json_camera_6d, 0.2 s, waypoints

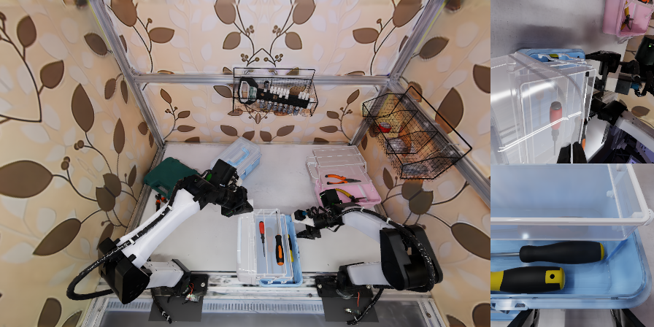R 208 270 842, -76 41 50, 1 -76 65, 55. L 15 158 714, 68 43 60, 73 -50 -46, 0. Camera 882, 0 -64 -77
{"right": {"position": [0.208, 0.270, 0.842], "rotation": [-0.646, -0.496, -0.580, 0.006, -0.764, 0.646], "gripper": 0.055}, "left": {"position": [0.015, 0.158, 0.714], "rotation": [-0.100, -0.748, 0.656, 0.730, -0.503, -0.463], "gripper": 0.000}}

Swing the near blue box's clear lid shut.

{"right": {"position": [0.210, 0.271, 0.843], "rotation": [-0.649, -0.491, -0.581, 0.008, -0.768, 0.640], "gripper": 0.055}, "left": {"position": [0.016, 0.156, 0.719], "rotation": [-0.117, -0.754, 0.646, 0.733, -0.504, -0.456], "gripper": 0.000}}
